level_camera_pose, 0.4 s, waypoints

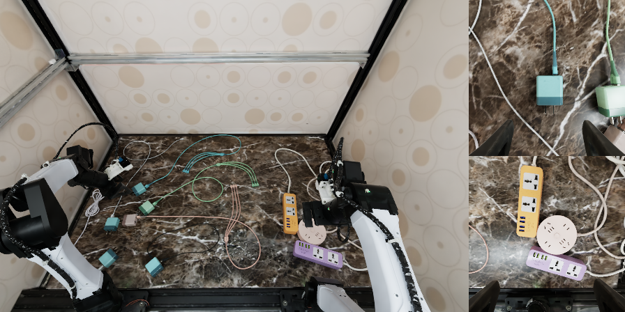R 266 609 264, 0 97 25, 100 0 2, 95. L -440 717 444, 37 87 32, 66 -1 -75, 70. Camera 798, 0 77 64, 100 0 0
R566652316500597525600500502095 L390679361537587532566499425070

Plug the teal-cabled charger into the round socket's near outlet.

L396695365537587532567499426062
